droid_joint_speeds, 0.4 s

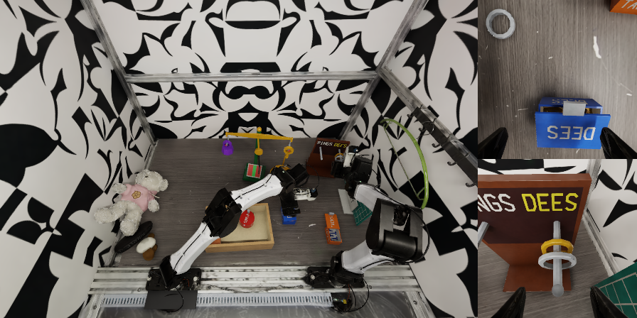R joints -16 90 48 12 -5 -3, 437 -421 151, 85 -16 -51, -19 -98 1, 60. L joints -56 141 130 -59 11 32, 272 -175 77, -1 -36 -93, -100 0 1, 88. Camera -123 63 903, 62 -1 -78, -1 -100 0

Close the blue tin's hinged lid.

[0.00, 0.11, 0.09, 0.03, -0.01, -0.01, 0.33, 0.00, 0.00, -0.05, 0.05, 0.00, 0.01, 0.00]
